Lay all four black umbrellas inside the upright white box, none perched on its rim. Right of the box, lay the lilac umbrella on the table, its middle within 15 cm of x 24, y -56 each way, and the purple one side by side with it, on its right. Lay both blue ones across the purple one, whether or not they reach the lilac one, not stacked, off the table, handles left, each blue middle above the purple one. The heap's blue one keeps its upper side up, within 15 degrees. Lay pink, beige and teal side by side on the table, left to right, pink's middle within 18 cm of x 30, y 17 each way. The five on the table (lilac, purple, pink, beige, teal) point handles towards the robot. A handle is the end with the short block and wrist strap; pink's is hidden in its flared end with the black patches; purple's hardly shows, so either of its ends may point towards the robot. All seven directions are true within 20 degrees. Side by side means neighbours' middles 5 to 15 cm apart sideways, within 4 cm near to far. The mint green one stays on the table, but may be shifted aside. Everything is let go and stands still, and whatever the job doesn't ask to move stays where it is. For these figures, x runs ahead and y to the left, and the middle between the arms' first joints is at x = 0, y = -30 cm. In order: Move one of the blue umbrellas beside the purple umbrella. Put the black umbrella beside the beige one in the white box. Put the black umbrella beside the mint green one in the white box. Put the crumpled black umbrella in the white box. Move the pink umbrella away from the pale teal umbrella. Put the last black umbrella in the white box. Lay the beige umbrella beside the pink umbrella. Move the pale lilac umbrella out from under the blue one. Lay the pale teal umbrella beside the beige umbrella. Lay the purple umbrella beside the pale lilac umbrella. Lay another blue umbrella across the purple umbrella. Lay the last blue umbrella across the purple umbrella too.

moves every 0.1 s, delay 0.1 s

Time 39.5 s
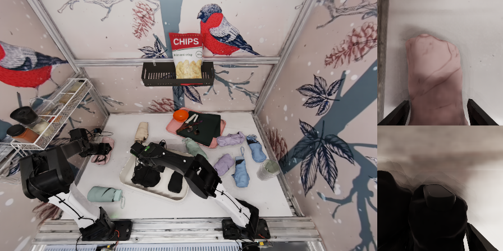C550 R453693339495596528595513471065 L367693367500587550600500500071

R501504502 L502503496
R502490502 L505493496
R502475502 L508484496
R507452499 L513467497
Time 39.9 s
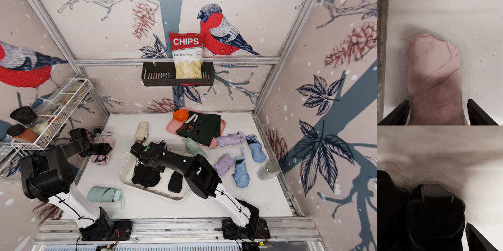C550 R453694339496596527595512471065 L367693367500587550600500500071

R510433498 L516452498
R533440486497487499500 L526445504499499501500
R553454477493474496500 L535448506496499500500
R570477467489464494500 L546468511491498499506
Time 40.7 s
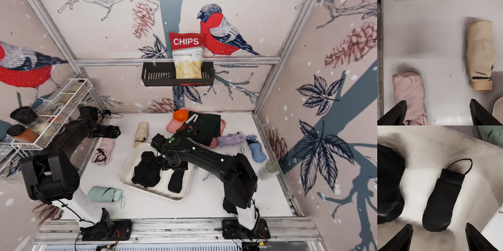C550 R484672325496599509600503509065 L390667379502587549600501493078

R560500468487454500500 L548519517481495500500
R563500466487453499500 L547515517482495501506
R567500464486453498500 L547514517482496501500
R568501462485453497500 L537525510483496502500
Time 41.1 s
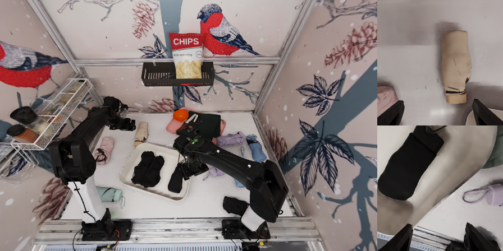C550 R506672315497600496588505547065 L408668390504592539600499491085

R570501461484453496500 L528536502484496502500
R572501460483452496500 L512542490485495503500
R573501460483452495500 L503539489488495503500
R567506461484455495500 L497526491492496503500
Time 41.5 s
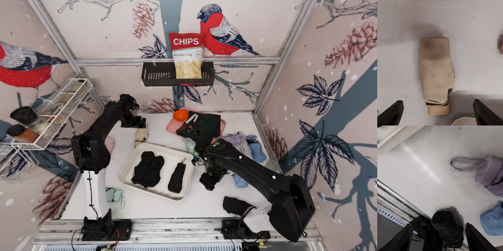C550 R525672306503599485567509574065 L418673395505595531600498491086

R560512462485458495505 L497519492494497503500
R539518470488469496500 L497518492494497502500
R522522479491480497500 L497518492494497502500
R508515490494488499500 L498518492494498502500
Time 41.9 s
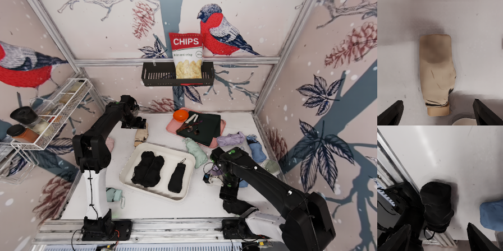C550 R545676294515596476535517592069 L418675395504596529600498493086

R502509497497493500500 L497518492494498502500
R499503501499496500500 L498517493495498502500
R500502500498497500500 L499513495496499502500
R500501499498498499500 L500507497
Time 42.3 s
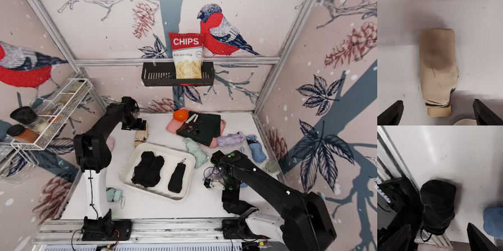C550 R546678293517596475529519594069 L418678393502596526600499494086

R501501498497498499500
R501501498 L502498499
R501501498 L501498500
R501501498 L501498500
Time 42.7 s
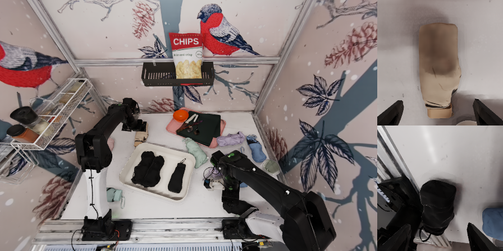C550 R546679293517595475528519594069 L417680393501597524600500495086

L500498500
L500498500
L500498500
L500498500
L500498500
L500498500
R503510496500502500500 L501507506
R505520493 L501517512
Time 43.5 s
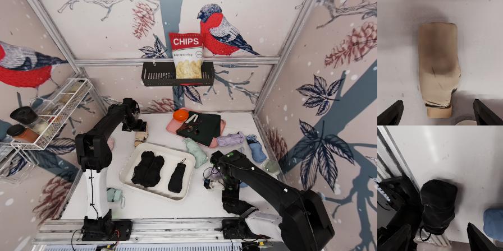C550 R546679293518595474527521594069 L417680393501597524600500495086

R506530491500504500500 L501528514
R504533495503504502500 L502536515
R501532500505505503500 L501535514
R499530502506505504500 L501533512
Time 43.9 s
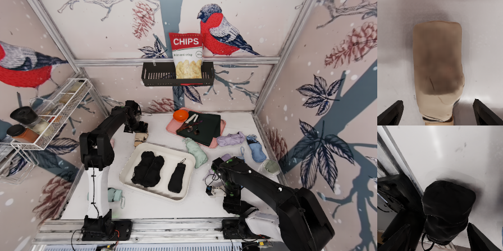C550 R549686287521593469528525593069 L418687394501597522600500495086

R496520506506505504500 L501523510
R495512508506504504500 L501515508
R494505508505503503500 L501508506
R495503506504503503500 L501505505
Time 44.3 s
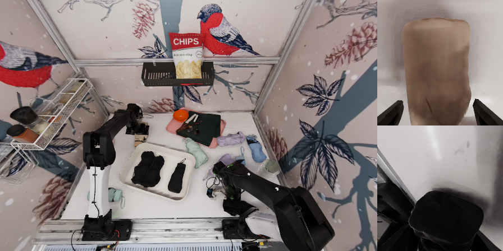C550 R550693287519594471529523593069 L418693396501597523600500495086

R496503504503503502500 L501506503
R497502504503503502500 L501506502
R497502503502502502500 L500506502
R497501502 L500505501
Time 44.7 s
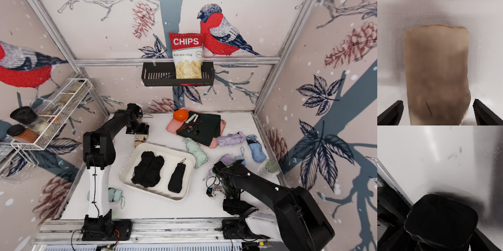C550 R550694287518594472530521593069 L418694397501597525600500495086

R498500501 L500504500
hold
hold
hold
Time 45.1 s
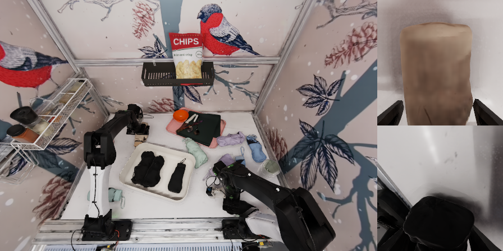C550 R549694288516595473531521593069 L418695397501597524600500495086

hold
R500500500500500500460 L500499500500500500460
R500500500500500500460 L500499500500500500460
R500500500500500500460 L500499500500500500460
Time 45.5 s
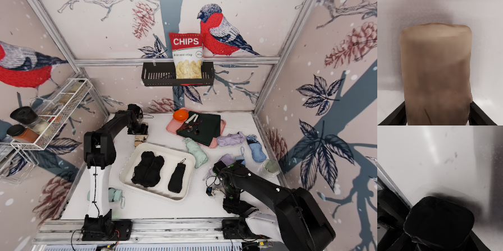C550 R549694288516595473531521593048 L418695397501597524600500495059

R500500500500500500460 L500499500500500500460
R500500500500500500460 L500499500500500500460
R500500499500500500460 L500499500500500500460
L500499500500500500460
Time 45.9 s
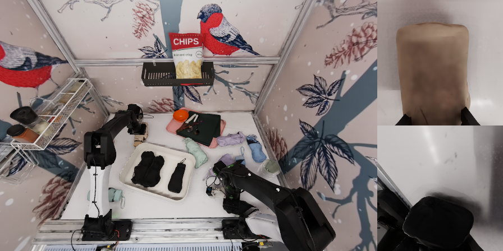C550 R549694288516595473531521593042 L418695397501597524600500495042

L500499500500500500460
R493494512 L499489500
R486487524 L499478500
R474471541502502501490 L495462495
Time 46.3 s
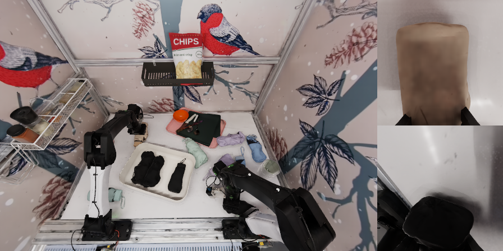C550 R548693289516595473531521593042 L418695397501597524600500495042

R467457551504504502490 L490447493
R465441545506509504490 L475449481502499500490
R466433533507513505490 L464448470504499500490
R461437523505521504490 L451453461506498500490
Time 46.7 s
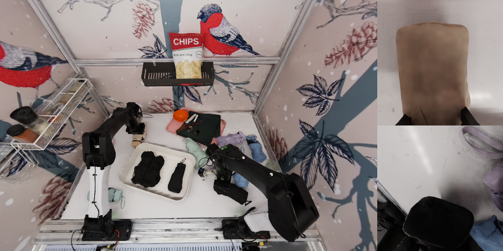C550 R537680308508598483535513593042 L416690392501598518600500494042

R454445520504528503490 L445460460508498500490
R441466522501540502490 L447469465509499500490
R431483524499550502490 L451475469510500499490
R424494527499558502490 L456484473510501499490
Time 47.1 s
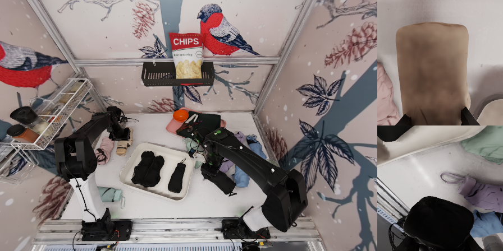C550 R520664317499599490557509581042 L398684375499599516600501500042

R420498530500562503490 L459491475510502500490
R417497533502564503490 L473502488510503500490
R415496536504566504490 L486511501510504501490
R417498536504566505490 L496509512511504501490
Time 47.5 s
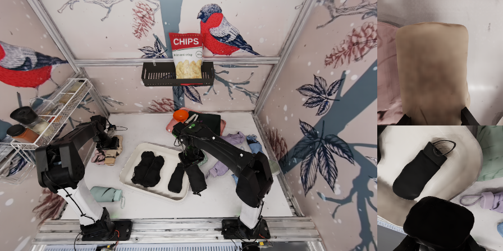C550 R496665326494599491591509539042 L386688363500599515600500502042

R421502535504566504490 L500505516511503500490
R441525527503552503490 L499500516510502500508
R459547521503538501490 L499500515508501500500
R481556512502523500490 L499501512506501500500
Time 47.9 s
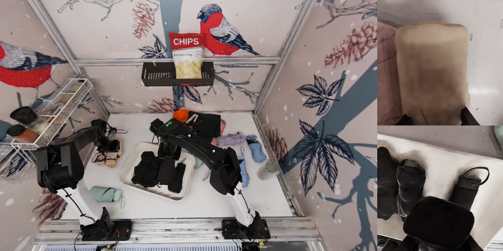C550 R473667335486599499599514490042 L386693364500598519600500500042

R489554512504513500490 L500504509505501500500
R488539514506507502490 L500503507504501500500
R486524515507504504490 L500500506504501499500
R485516515508502504507 L500497507504501499500
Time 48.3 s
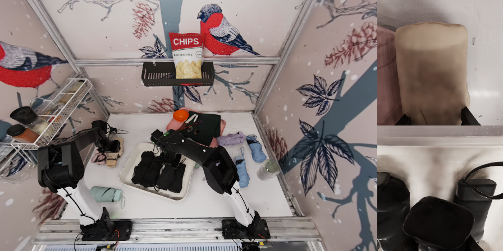C550 R472685334491600497596508472042 L385695365499598522600501500043

R488515513507501503500 L501497506503501499500
R491511510506500502500 L501497505503501499500
R492507509505500502500 L500497505503501499500
R492505509505500501500 L500497505503501500500
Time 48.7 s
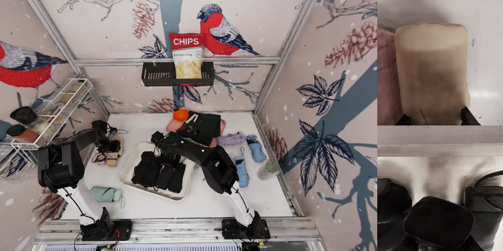C550 R471688335489599499595510471043 L385695365500597522600501500043

R492504509505500501500 L500497504
R492504509505500501500 L500498503
R493504509505500501500 L500498501
R493504508504500501500 L500498501
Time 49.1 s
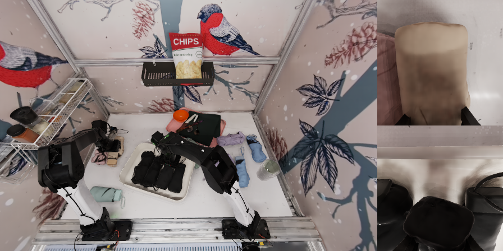C550 R471688335488599499595511471043 L385695366500597524600500499043

R496504507504500500500
R498503505 L500497500
R499501504 L500497500
R500500502 L500498500
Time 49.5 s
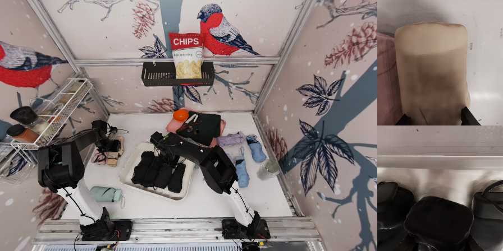C550 R469689337487599502595513472043 L385695366500597524600500499043

R501499502 L500498500
L500498500
L500498500
L500498501
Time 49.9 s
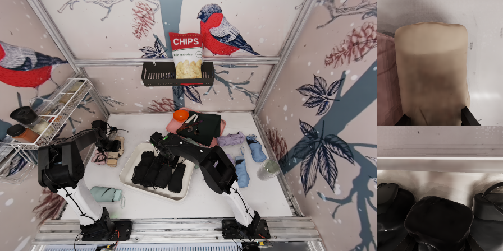C550 R469690337488599503595513472043 L385695366500597524600500499043

R501499501500500500523 L500497501500500500525
R501499500500500500523 L500497501500500500525
R500499499499500500515 L500497501500500500515
R500499498 L499497501
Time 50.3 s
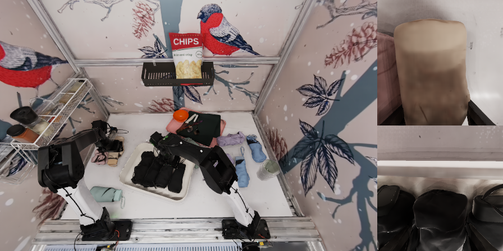C550 R469690338488599505595513472064 L385695366500597524600500499067

R501499497 L500498501
R501500497 L500498501
R502488496 L500485500
R501475496 L500472500
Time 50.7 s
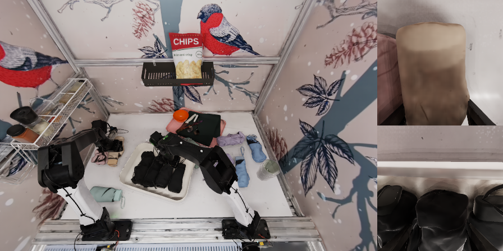C550 R469689338488599505595513472065 L385694367500597524600500499067

R504455497 L500451495
R509441496 L501436490
R535451493499506496505 L504447469497486498500
R559465490500512492505 L506466450494471496500
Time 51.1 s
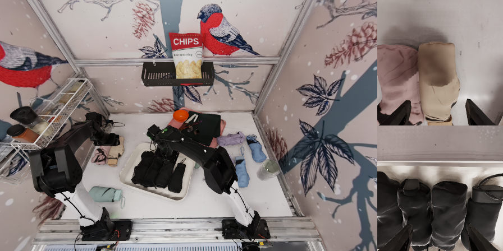C550 R468676339486599506595516471065 L385677369499595530600502500067

R582483490500516489508 L507492429490457494508
R588489495504519490505 L507509420488449493508
R584492500507519492507 L506516419488445494509
R579495502509518492505 L505514421490442495505
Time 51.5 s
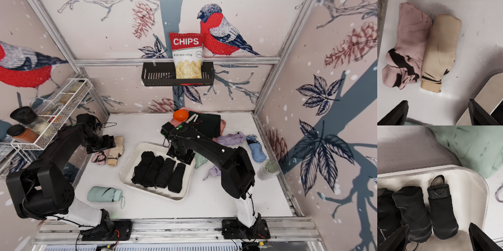C550 R488672336496600505591505459073 L387668353495596528596497528074

R575496505510517493507 L504511423491441496506
R576498505510517493505 L503510422491440496500
R577498504510517492507 L503510420491440496507
R578498504510517492505 L504511418490440496505
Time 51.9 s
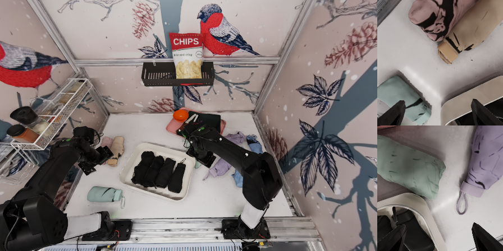C550 R517672335508599509580499440082 L390669329489598519563492577082

R568506504509515492506 L503520426489446497505
R559516503508513492500 L502528435488452497500
R536522503506507495500 L499535454489467499500
R519523503506502497500 L497536469490479500500
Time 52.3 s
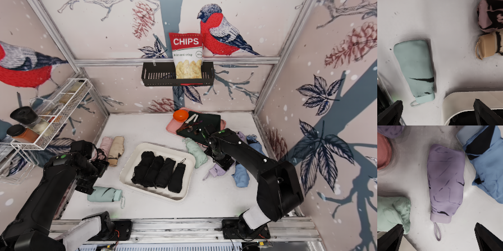C550 R537675336517598512568497427088 L393671312488599512524492597088

R506512506506498499500 L496526482493488501500
R502503506506498499500 L495516490495493502500
R501497505505498499500 L494510493496495502500
R502497502504498499500 L495509492495496502500
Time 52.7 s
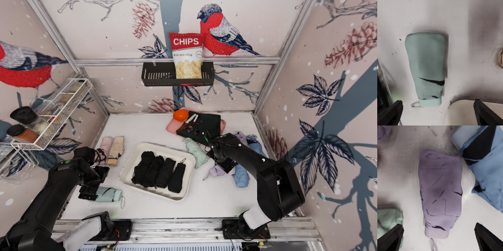C550 R541681336519597513566497425088 L393678307489599506509495599088

R503497501503499499500 L495509491494496502500
R504498500 L496509490494497502500
R503498499 L496508490494497502500
R503498499 L497506493496498501500
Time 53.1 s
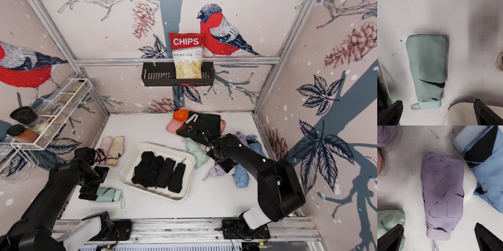C550 R541681337519597515566499425088 L392678306488599505507496600088

R501499499 L498503496
R501500500 L499501498
hold
hold
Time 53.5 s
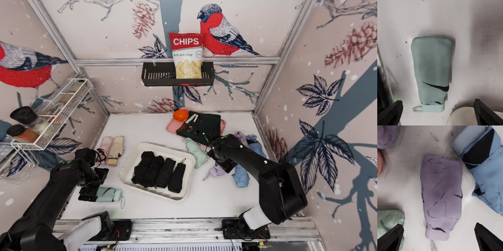C550 R542680336520597517567499425088 L391680305487599502505499600088

hold
R505506504499504500500 L500509494
R511511510499508500500 L498519489499502500500
R511520510499507500500 L497528491
R509528509499505500500 L496530500502503500500
R504532506 L495528508505503501500
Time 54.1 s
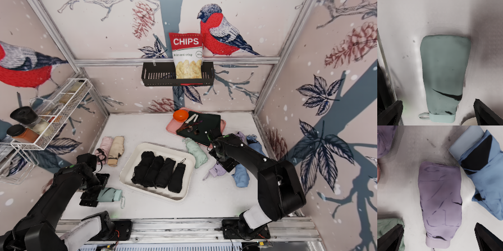C550 R544682338520597516564499423088 L391686300488599497504504600088

R502532505 L495527511505502501500
R501529507 L496516512505502501500
R501527507 L497507513505502501500
R500519506 L497500512505502501500
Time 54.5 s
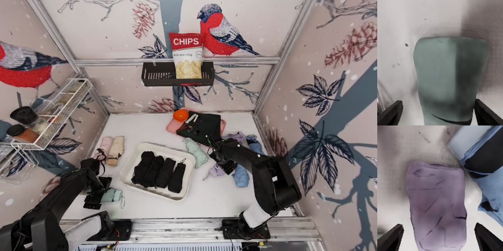C550 R546691339521597515562499422088 L391695300488599497505504600088

R499513505 L499499508504502501500
R499507504 L500499505502502500500
R499506502 L500499504
R500507500 L500499503
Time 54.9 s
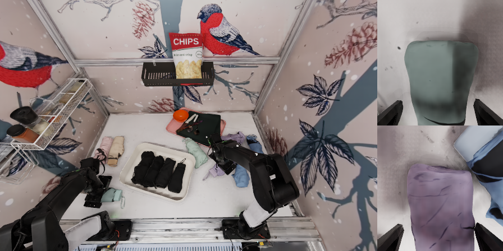C550 R546694340520596517562501422088 L390695301487599500505501600088

R500507499 L500499503
R500505499498500500460 L500499502501501500460
R500503500499500500460 L501499502501500500460
R499501500499500501460 L501499501501500500460
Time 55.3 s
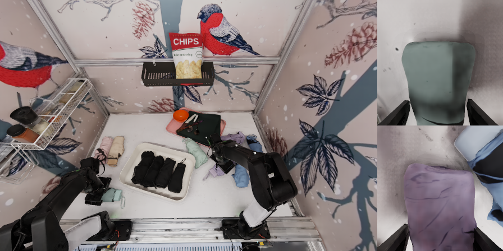C550 R546695340521597516562499422072 L390695302487599500506501600070

R499500501500500501460 L501499501501500500460
R499500501500500501460 L500499501501500500460
R499500500500500501460 L501499501501500500460
R499500500500500501460 L501500501501500500460
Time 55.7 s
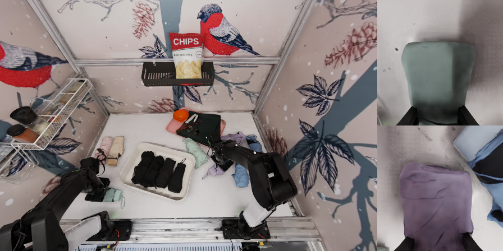C550 R546695340521597515562499422041 L390695302486599500507501600041

R499500500500500500460 L500500501501500500460
R499489500 L500485500
R499479500 L500471500
R495464495500499500490 L500446500
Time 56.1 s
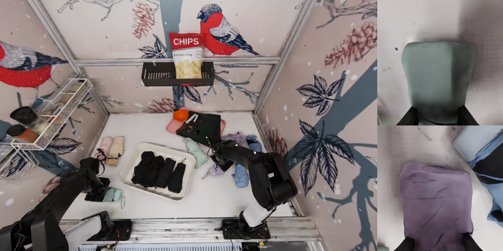C550 R546695340521597515562499422041 L390695302487599501507500600041

R490450491501498500490 L500427501
R486451484502485501490 L503423508498505499490
R482458477502472501490 L507429511494510499490
R480473468501463500490 L513455528492526498490
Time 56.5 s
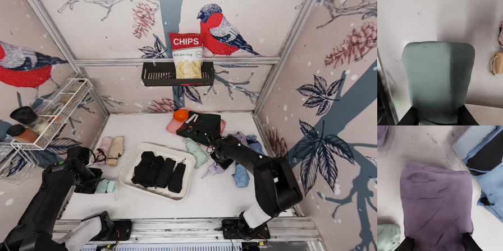C550 R543685338519597517567500426041 L389672307485598508508493599041

R478486462499458499490 L517476544491540499490
R475493460498455498490 L518493560493550500490
R473494462500454499490 L518497573496554500490
R474498467501456500490 L516496583500557500490
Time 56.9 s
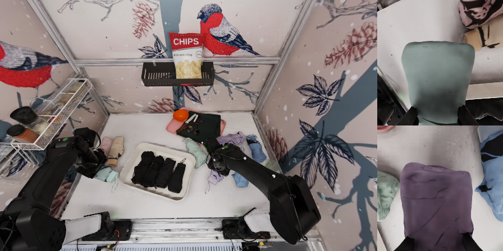C550 R537681328512597521589499454041 L393664319488599505537500593041

R476503471502459501490 L516495588503558500490
R482515483502472501490 L517496589504559500490
R487525493503484502490 L518496587503560500490
R490523501504492503490 L517511577503556500490
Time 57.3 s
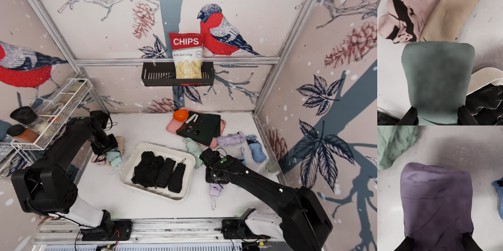C550 R531685317504598521600497495041 L399664348493599509584501554041

R491518506505496504490 L515525565502551500490
R490511509506497504509 L511548538500535500490
R490507509506498504500 L508563525501521499490
R491506507505499503500 L506560516503511499490
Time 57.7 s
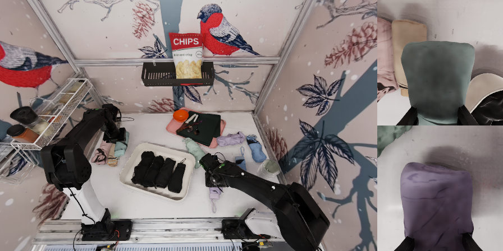C550 R531693316503598522600497498041 L402674365497599510599502514041

R492506506504499503500 L505553514504507499490
R493504505503499503500 L504536516505504499490
R494501504503499502500 L504523518507503499490
R495499503503499502500 L504517516506502499509
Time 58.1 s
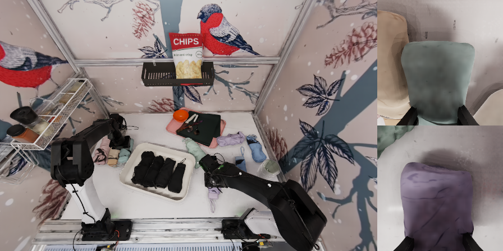C550 R530695317502597523600498499042 L402689364498600507600502508041

R496499502 L504516512504502499500
R497499501 L505514509502502499500
R497498501 L505511507
R497498501 L505508505
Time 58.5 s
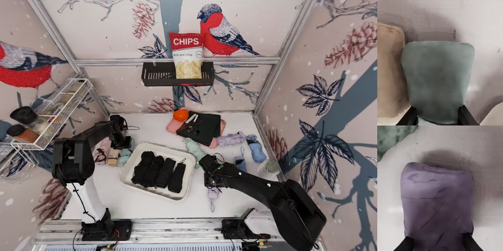C550 R529695317502597524600499499042 L402692367498599512600501508041

R498498501 L505506504
R498498501 L505506504
R499498500 L504506503
R500498501 L502504502
